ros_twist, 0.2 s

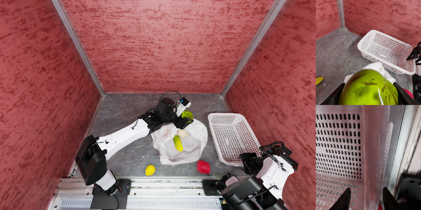R 105 -418 95, 21 1 -98, -98 -2 -21, 45. L 301 -108 270, 30 -87 -40, -89 -40 20, 69. Camera -51 57 799, 63 0 -77, 0 -100 1

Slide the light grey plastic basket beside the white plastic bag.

right_twist: {linear: {x: 0.000, y: 0.000, z: 0.000}, angular: {x: 0.00, y: 0.00, z: 0.00}}
right_gripper: {position: 0.046}
left_twist: {linear: {x: 0.000, y: 0.002, z: -0.001}, angular: {x: 0.00, y: 0.00, z: -0.01}}
left_gripper: {position: 0.065}
